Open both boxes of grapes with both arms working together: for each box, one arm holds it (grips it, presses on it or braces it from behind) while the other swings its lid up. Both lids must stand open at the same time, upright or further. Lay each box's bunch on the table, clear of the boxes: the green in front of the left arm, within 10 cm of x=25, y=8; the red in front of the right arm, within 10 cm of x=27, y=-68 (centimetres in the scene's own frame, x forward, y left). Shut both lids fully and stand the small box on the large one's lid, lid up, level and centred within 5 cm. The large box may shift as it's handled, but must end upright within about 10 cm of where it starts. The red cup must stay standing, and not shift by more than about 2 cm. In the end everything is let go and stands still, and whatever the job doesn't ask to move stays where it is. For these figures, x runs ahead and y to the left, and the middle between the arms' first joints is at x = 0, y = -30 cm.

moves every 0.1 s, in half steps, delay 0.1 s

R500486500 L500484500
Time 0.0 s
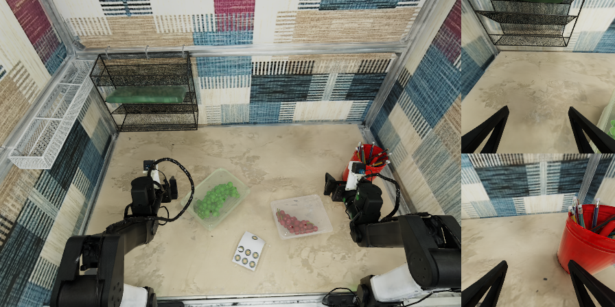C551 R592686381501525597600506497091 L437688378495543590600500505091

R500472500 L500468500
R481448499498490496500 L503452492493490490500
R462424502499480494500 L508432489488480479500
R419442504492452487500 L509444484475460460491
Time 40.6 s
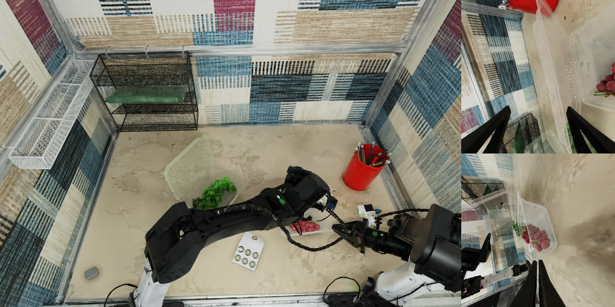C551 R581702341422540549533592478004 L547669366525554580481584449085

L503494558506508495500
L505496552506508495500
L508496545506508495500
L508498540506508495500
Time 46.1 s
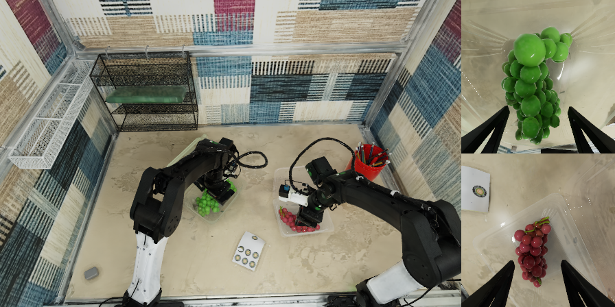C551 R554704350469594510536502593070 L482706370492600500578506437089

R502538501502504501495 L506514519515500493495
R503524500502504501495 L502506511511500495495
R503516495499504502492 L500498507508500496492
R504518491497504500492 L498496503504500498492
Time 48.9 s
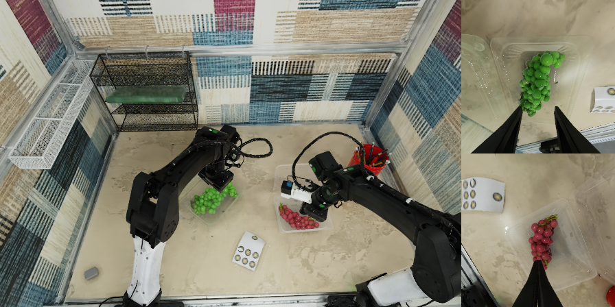C551 R554692348468594511537502593000 L484689371494600505578508437048

hold
L500500500500500500506
hold
L500500500500500500506
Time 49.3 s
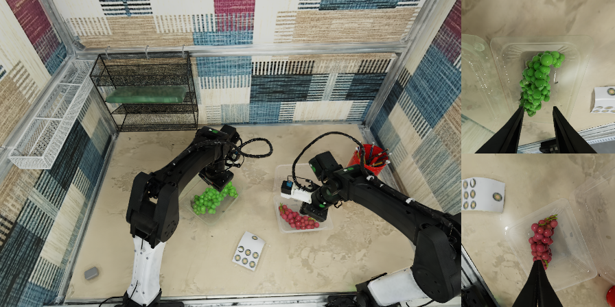C551 R554692348468594511537502593000 L484689371494600505578508437044

hold
L500500500500500500506
hold
L500500500500500500506
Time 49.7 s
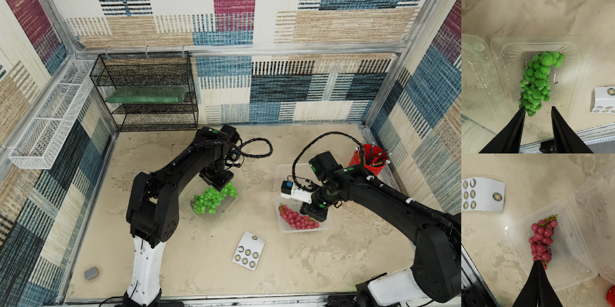C551 R554692348468594511537502593000 L484689371494600505578508437039

hold
L500500500500500500506
hold
L500500500500500500506
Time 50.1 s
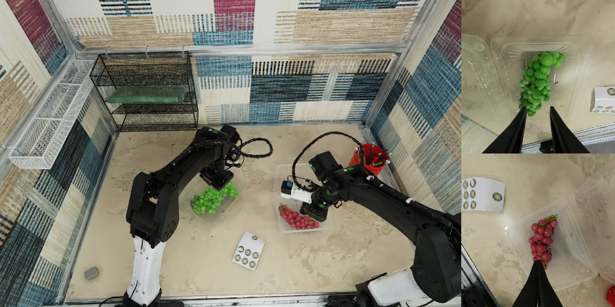C551 R554692348468594511537502593000 L484689371494600505578508437034

hold
L500500500500500500506
hold
L500500500500500500506
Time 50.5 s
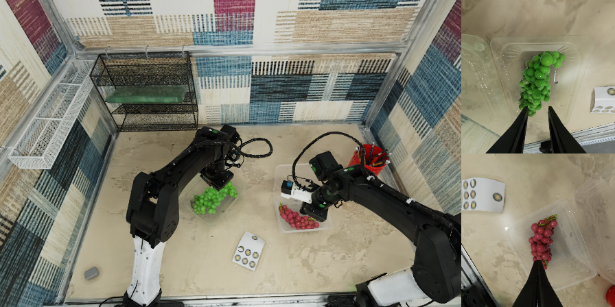C551 R554692348468594511537501593000 L484689371494600505578508437029

hold
L500500500500500500506
hold
L500500500500500500506
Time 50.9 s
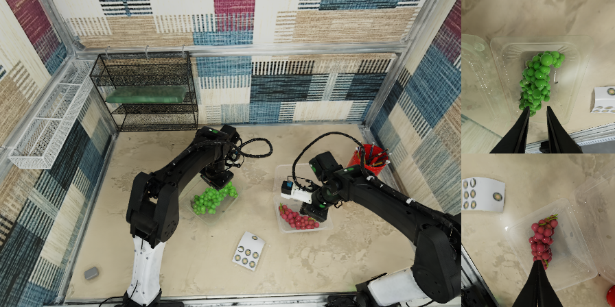C551 R554692348468594511537502593000 L484689371494600505578508437025

hold
L500500500500500500506
hold
L500500500500500500506
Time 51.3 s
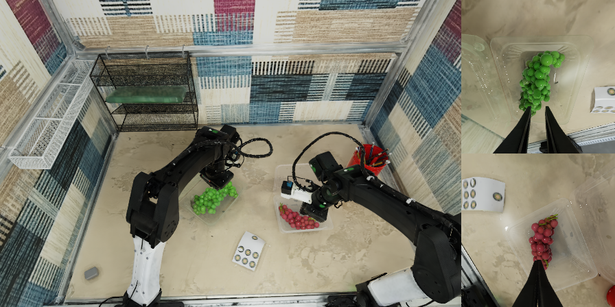C551 R554692348468594511537502593000 L484689371494600505578508437021

hold
L500500500500500500506
hold
L500500500500500500506
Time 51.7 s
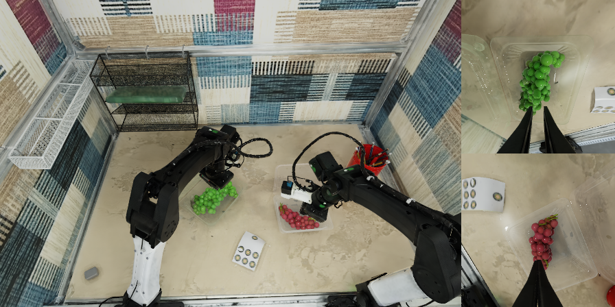C551 R554692348468594511537502593000 L484689371494600505578508437016

hold
L500500500500500500506
hold
L500500500500500500506
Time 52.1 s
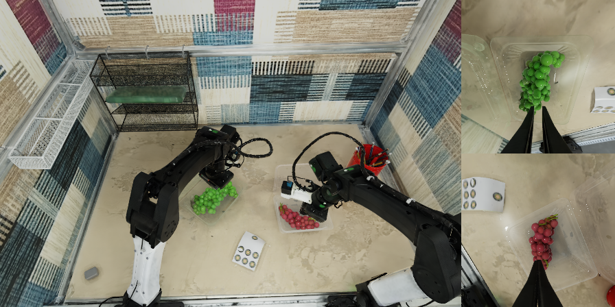C551 R554692348468594511537502593000 L484689371494600505578508437011

hold
L500500500500500500506
hold
L500500500500500500506
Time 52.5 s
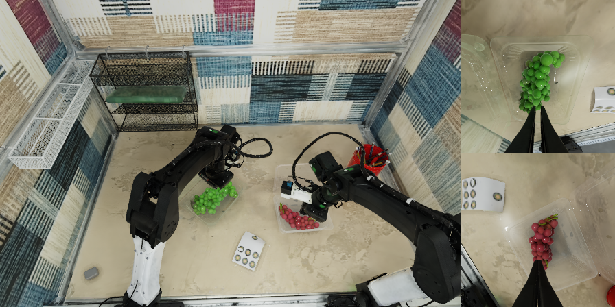C551 R554692348468594511537502593000 L484689371494600505578508437007

hold
L500500500500500500506
hold
L500500500500500500506
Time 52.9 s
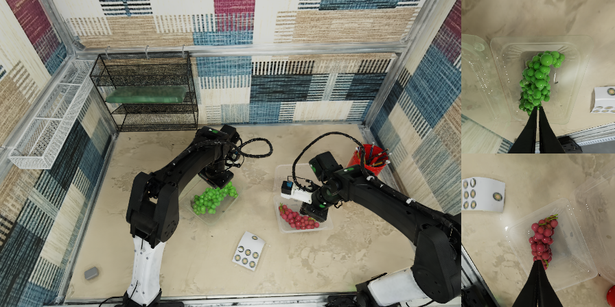C551 R554692348468594511537502593000 L484689371494600505578508437003

hold
L500500500500500500506
hold
hold
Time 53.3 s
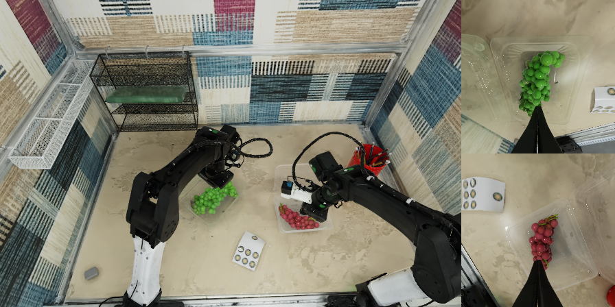C551 R554692348468594511537502593000 L484689371494600505578508437000

R497500505497500493513 L499500504504504498518
R493502507495500489513 L499502509508508496518
R487502515494500481529 L498502513512512494534
R484502523490500476521 L498496516516516492524
R484504526491502471531 L501492523518516488535
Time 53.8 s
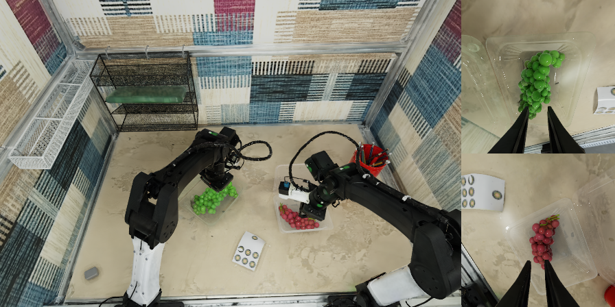C551 R553692348473596509535502594026 L484690370494600506575508435034

R488506524489504470521 L500490524519516487524
R493510517489504470528 L501494526520518485535
R496514517489504470518 L504498522519518487524
R499538512492504477510 L505518523518516488515
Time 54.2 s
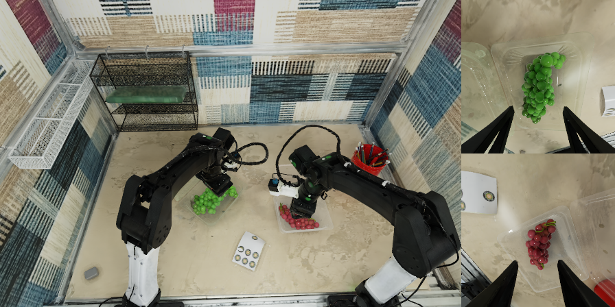C551 R549693352485599504535501594064 L483691372499599513571510430080

R501560508496504485500 L507536525514512490500
R504570505497504490500 L507558522510508493500
R502576504499502494500 L508570520509504494500
R497572508 L509572519509502494500
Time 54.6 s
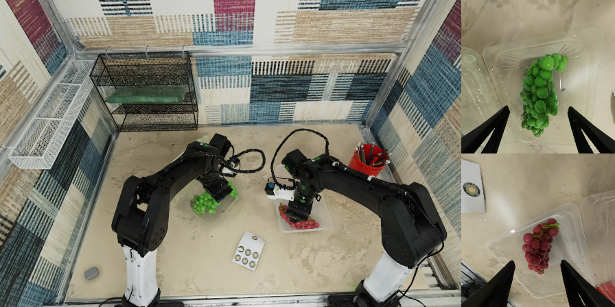C551 R550701351492600501536502593069 L482698372502599517568511427089

R495568511 L509574519506502495500
R494558513 L509570519505502496500
R495552511 L509566519
R496538509 L505550513
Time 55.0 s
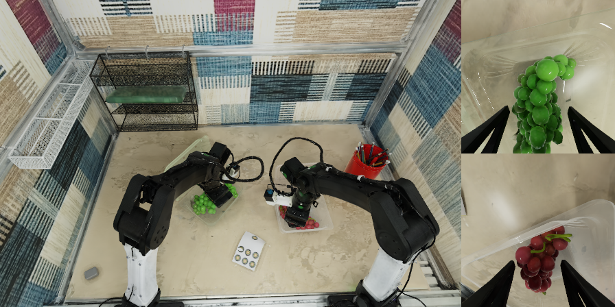C551 R550709352492600502536501593069 L483707373503598519568512427089

R497528508 L505534511
R498520506500502497494 L503524510501502498494
R500518503498502496494 L503522507500502497494
R501518498496502495488 L500522503498502499488
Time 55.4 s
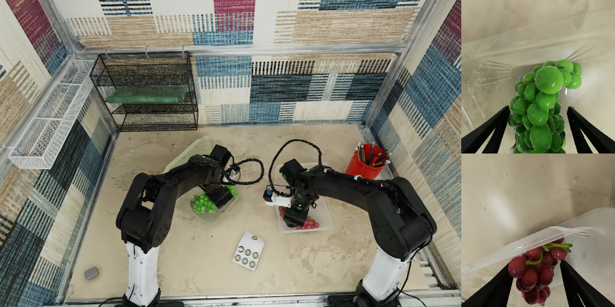C551 R549711353491600503536500593066 L483708374504598521568512427085

R502518497496502495488 L500522503497502500488
R501514498498500496488 L500522500497500500488
R500506500498500499488 L498520499496500499488
R500504500500500500488 L498514499498500499488
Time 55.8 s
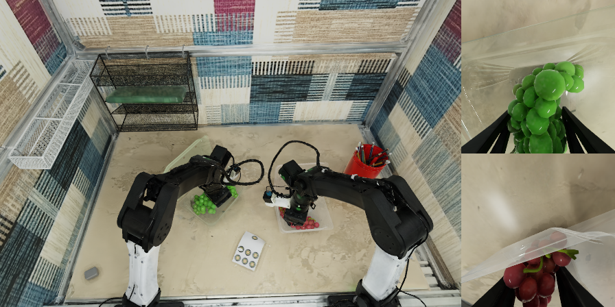C551 R550713353493600502536501593050 L484710374504598520567512427068

R500502500500500500488 L500506500498500499488
R498502499500500500494 L500504500500500500488
R500502500500500500494 L500504500499500502488
R500502500500500500494 L500504500499500502494
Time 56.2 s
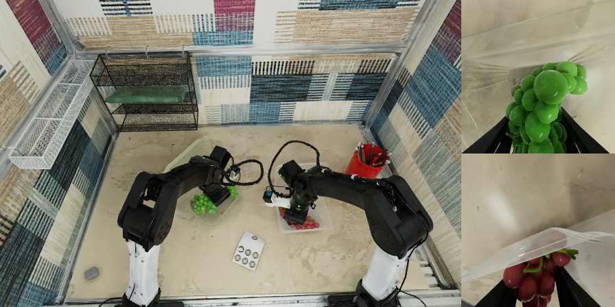C551 R550713353493600502536501593048 L484711374505598520568511427060

R500502500500500500504 L500504500499500502494
L500504500499500502494
L499504502499500502504
hold
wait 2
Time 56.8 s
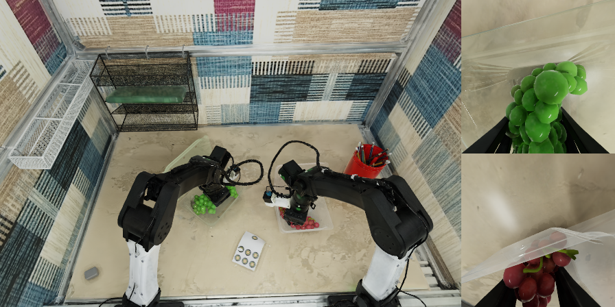C551 R550713353493600502536501593048 L484711374505598520568511427060

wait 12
R500488497 L501488498
R500474497 L501474498
R500452497 L502450497
R499432494 L503428495
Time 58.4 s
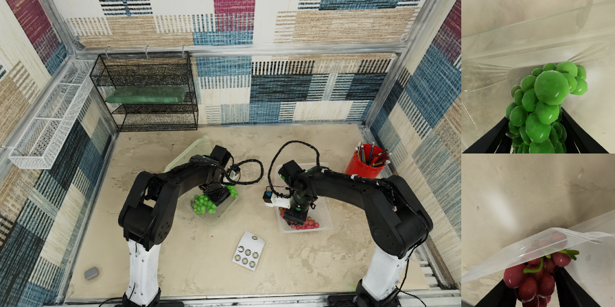C551 R550713352493600502536501593047 L484710374505598518568510427060

R500402490 L509396494
R496376492 L513370495507500497500
R496374495507500505500 L515370493508500496500
R497388493507500505500 L512378486508500496500
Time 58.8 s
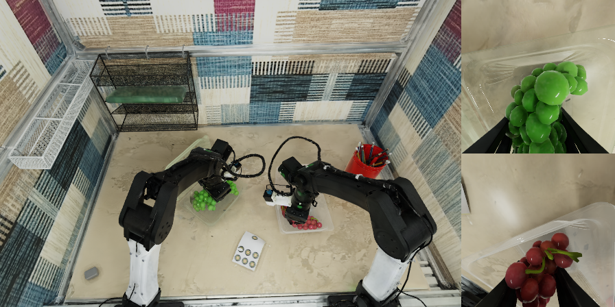C551 R550703351494600500536502593046 L485702375504599516567509426060

R501422491 L505400486508498496500
R503446490 L501422488508496496500
R501454496 L501434491510496497500
R498454503508500506500 L503438495511496495500
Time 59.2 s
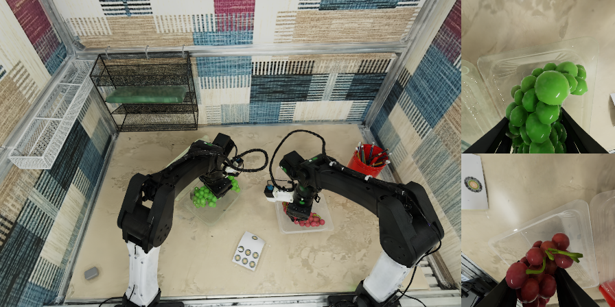C551 R550699349496600498536504593046 L485697373503599514567508426059

R495454507508500506500 L506436499513498495500
R495454507510500507500 L504436501513498495500
R494458508508500506500 L505440503513498495500
R497470505507500505504 L504452505511498495500
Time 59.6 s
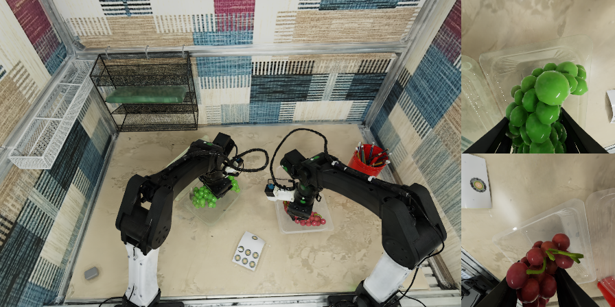C551 R550696349495600500536502593046 L485694372503599515567509426059

R499488502 L502474504507498497500
hold
R498504499 L498508499
R497504500 L498510499
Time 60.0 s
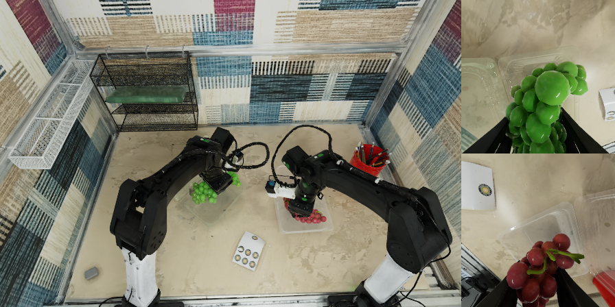C551 R550693350493600502536501593046 L486688373505598520568512427059

R499504502 L500510500
R499504502 L500510500
R499504502 L500510500
R499504502 L500508500
R499504502 L500508500
R499504502 L500508500
R499504502 L500508500
R513504499500502500500 L491508489500500500500
R528504498500506500500 L482508480503500500500
R572502492500514500500 L457504450508500499500
R611502486498520499500 L437482430521500495500
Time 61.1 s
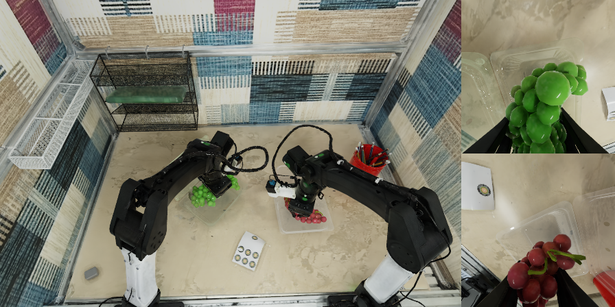C551 R553694350493600501539501592045 L483694368503599517568510427059

R646494481501524498500 L418460415533502492500
R657490479503524500500 L410452416541502490500
R661496474501524498500 L397464427543502491500
R660504469498524499500 L391478432542502493500
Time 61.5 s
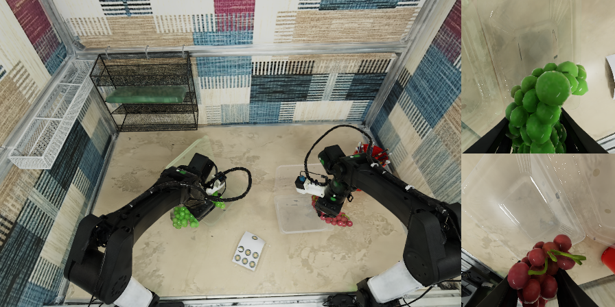C551 R575692350494600504555500583045 L470691352505596527568516429059

R654520467497520500500 L377494452527504497500
R651532467497514500500 L373502464511506498500
R625552473497508500500 L370514486496510499500
R602570481500504500500 L370528489483516500500
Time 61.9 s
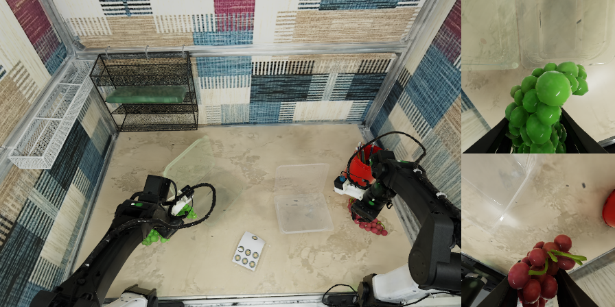C551 R605695346495600505573500569045 L443690342503593538574524437059

R555588488 L375538492477522498500
R525596493499492502500 L378538499475526497500
R506576502502490501500 L398534513483526496500
R503556507504492501500 L414536520492524497500
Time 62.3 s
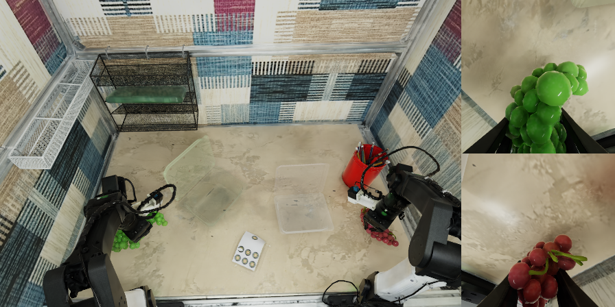C551 R612707343494600502573503568045 L422698340503598522575513435059

R503532507506494499540 L457548516500522497500
R500518500503496500540 L484556516505518496500
R499514494500496500525 L501548516510514497500
R495512489 L507544510508510496500
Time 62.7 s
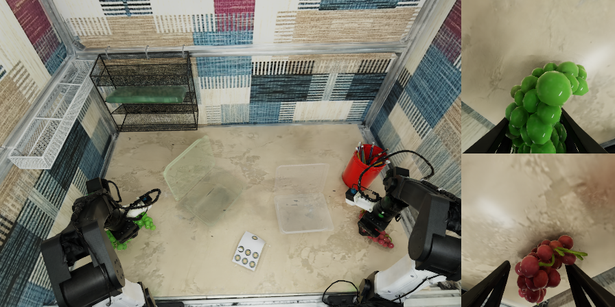C551 R613711346495600506572499570083 L414706341504599517570509429059

R495498487 L507524510508506496532
R494484484495498504500 L506510512508504496532
R482448484498492503500 L506502509506504495519
R465410490502486501500 L510504503503504492500
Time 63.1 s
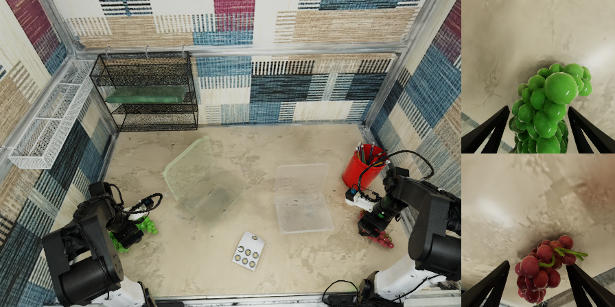C551 R612711345494600505571500570084 L413710342503598519569512428089

R422398499513466499494 L513490499501504491500
R380410500517448500494 L512476496501504491500
R349436488514436500488 L510436497500502493500
R346450486512434501490 L507394500
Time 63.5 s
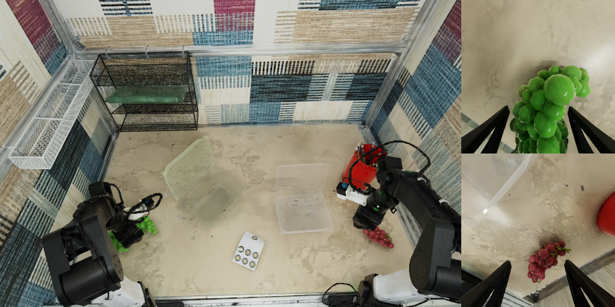C551 R599697347494599513556492583078 L414709343505598519568511427089

R352458488514436500488 L501358526506488495494
R355456493518438498492 L502348538506476492494
R357458508523438499488 L512364555502458487488
R357456526527440497492 L521380567500448483488
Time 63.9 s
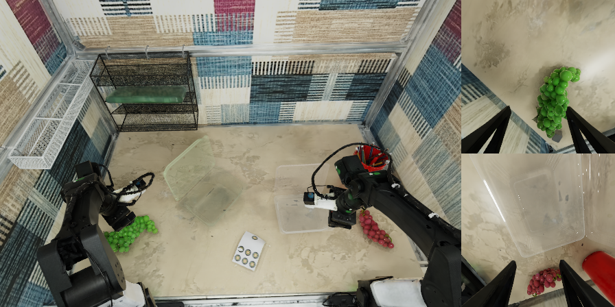C551 R570691344486598516513485598061 L411684352501596528573518434080

R357468546530440499492 L542414569496432478488
R356482557531436498495 L551438566496420478488
R358498568531434498493 L562454561499406477488
R355502576536432498495 L562460564502394480488
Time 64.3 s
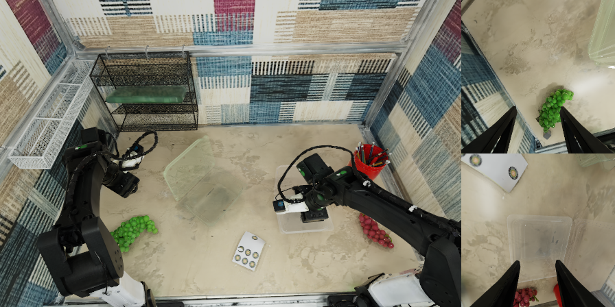C551 R546689348480596520478476595051 L419671366501595531590512459061

R352504584537430499494 L566462574507386480488
R348506586538428502495 L568464580510382483488
R358504583536430501494 L563468577509388484488
R365502576535432503500 L555470571509392487488
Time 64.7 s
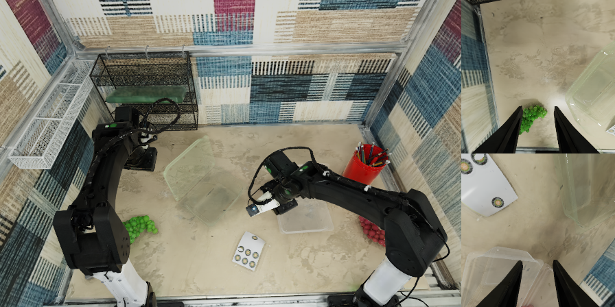C551 R524693359472593523447465577044 L435665381494594534600504505043

R396498556528446502500 L531478546506412492488
R422494540522458503500 L513486526503430495488
R455492522515474503500 L496494502498452499488
R474490513509484504500 L486496495499468502488
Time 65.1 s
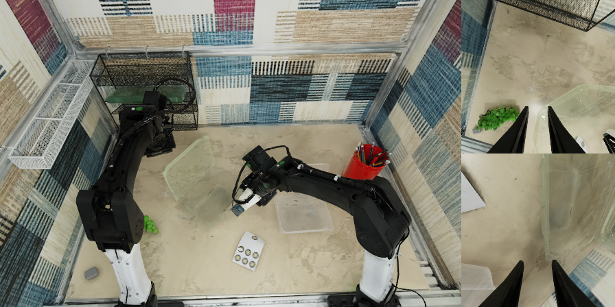C551 R511694366466591525432458560042 L442663388488593534593499537025

R481492509506492502500 L483498493498480503488
R484492508505494503500 L485500494498488503489
R485494507503496502500 L488498496499492504491
R488496506 L488498499499494504493
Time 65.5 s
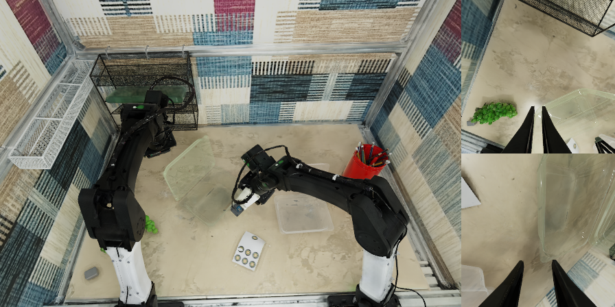C551 R511694366465590526430457557042 L441663387486594532590499543007

R489496505 L490498500499496504495
R492498504 L493498500
R496498502 L496500499
hold
